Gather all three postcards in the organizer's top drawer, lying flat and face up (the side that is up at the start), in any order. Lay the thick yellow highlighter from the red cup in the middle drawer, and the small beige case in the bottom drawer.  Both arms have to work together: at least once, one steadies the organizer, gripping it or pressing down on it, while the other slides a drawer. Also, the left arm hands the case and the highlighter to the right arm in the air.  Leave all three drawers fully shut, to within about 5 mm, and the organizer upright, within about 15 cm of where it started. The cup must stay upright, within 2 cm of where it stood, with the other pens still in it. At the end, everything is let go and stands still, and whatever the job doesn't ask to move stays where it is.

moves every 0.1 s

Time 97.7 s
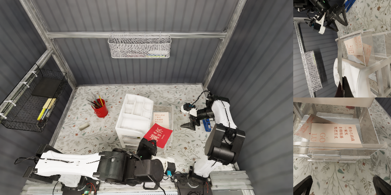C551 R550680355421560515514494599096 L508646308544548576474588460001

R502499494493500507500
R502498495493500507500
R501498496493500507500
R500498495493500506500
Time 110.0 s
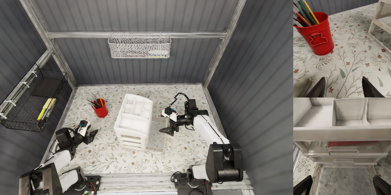C551 R519682348411545512515504599096 L412707353541543580587506452061

R499493502503500501500 L480515497498502497500
R499495501 L479507498499502497500
R499497501 L473501500500501498500
R499498501 L466503499497499497500
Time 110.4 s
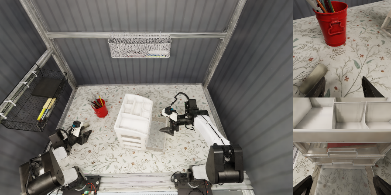C551 R519681348411544513516502599096 L402709354537544582590505457061

R499498500 L477506496496501496500
R499498500 L484507495496501495500
L488507495496501495500
L488506496497500494500
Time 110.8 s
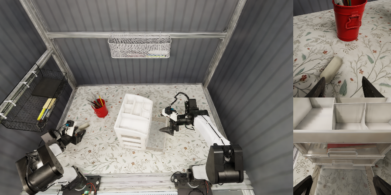C551 R519680349411544513516502599096 L391710354530547583593504463061

L489504498498501494500
L493504498498501494500
L496504498498502494500
L498503498499502495500
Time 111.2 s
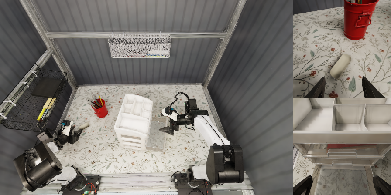C551 R519680349411544513515502599096 L386710355528549583594504466061

L498504497499502495500
L499504497499502494500
L500504498499502494500
L501504498499502494500
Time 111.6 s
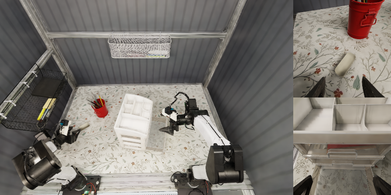C551 R519680349411544513515502599096 L383710355526549583595503468061

L502504498499503494500
L504504498499503494500
L505504498500503495500
L507504497500503495500
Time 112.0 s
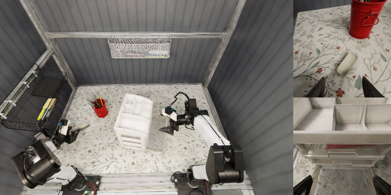C551 R519680349411544513515502599096 L382710355526550583595503469061

L507504497500503495500
L507504497500503495500
L507504497500503495500
L506503498500503496500
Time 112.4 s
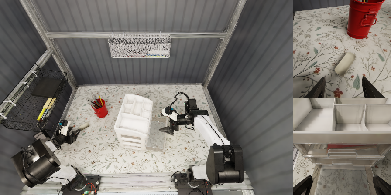C551 R519680349411544513515502599096 L383711355529549583594500467061

L504501498500502498500
L502500499
hold
hold
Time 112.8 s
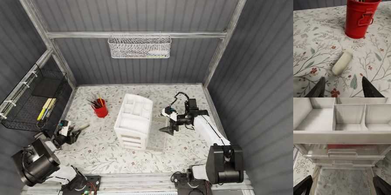C551 R519680349411544513515502599096 L384711354531548582594498466061

hold
hold
L498506512500498501514
L498512522501497501514
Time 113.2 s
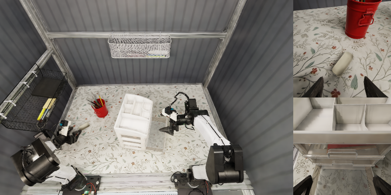C551 R519680349411544513515502599096 L384712355531548582594498466071

L497512523501496501508
L498512522501496503500
L497509520501496504500
L499511518501497503500
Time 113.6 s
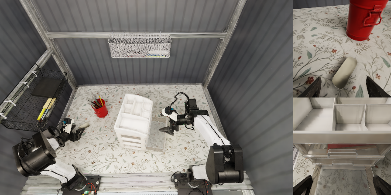C551 R519680349411544513515502599096 L385716361532548582594497466075

L498510514500497503500
L498507511501497503500
L499506510501498503500
L501507509
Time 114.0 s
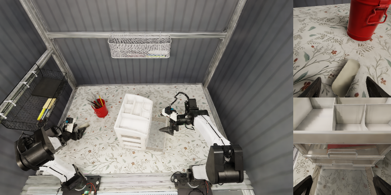C551 R519680349411544513515502599096 L386718363531547582594498465075

L502509508499499502500
L502508507
L502509507
L500506506500499502500
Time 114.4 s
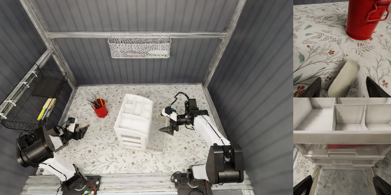C551 R519680349411544513515502599096 L387720364533548582593497464075

L499504505
L498502504
L498501504500498502500
L498501504
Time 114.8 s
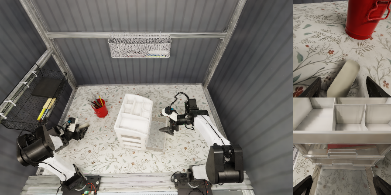C551 R519680349411544513515502599096 L387721365533548581593497464075

L498501504
L498501503
L498502502
L498501501
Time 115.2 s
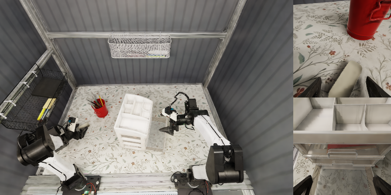C551 R519680349411544513515502599096 L387721366531548582594498465075

hold
hold
hold
hold
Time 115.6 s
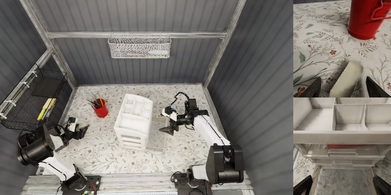C551 R519680349411544513515502599096 L387721366530549582594498466075

R502493497492502502500 L501500500501500500460
R503485493484504503500 L501500501501500500460
R505476492477506505500 L501500500500500500460
R507473491473508507500 L501501499500500500463
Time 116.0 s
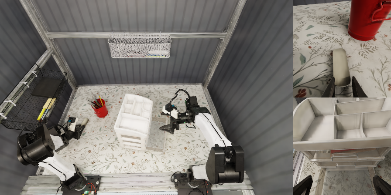C551 R519674348410543511518512598096 L387721366530548582594499466028

R508473490469509508500 L501501499499500500472
R508475490467510508500 L501501499499500500472
R504475490466510509500 L501501499499500500473
R501474491466510509500 L501501499
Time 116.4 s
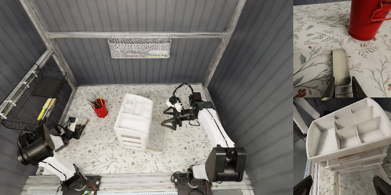C551 R521664346408539508524537590096 L387721366530548582594499466028

R497475493467510510479 L506489496498501497490
R496475496467510510479 L511477493496501494490
R494481497470509509489 L524476488495503491490
R494483498473509508500 L534480486495505489490
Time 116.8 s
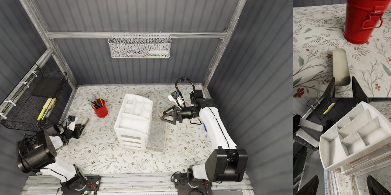C551 R520657345406534507528563573076 L390715365533549581594496465028

R493486498476508508500 L543490483494507487490
R495489498484505506500 L535499484494506488490
R494488499486505506500 L536498483494506487490
R492488499486505506500 L537495483495505487490
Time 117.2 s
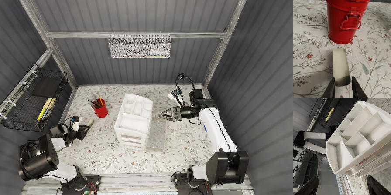C551 R518654345405530507528577558076 L401715361541551576591485461028

R490486499485506507500 L546493480494507486490
R493490499488505506500 L536493485496506488490
R494494500489504505500 L533488485495504486490
R494496503490504504500 L534483484493502484490
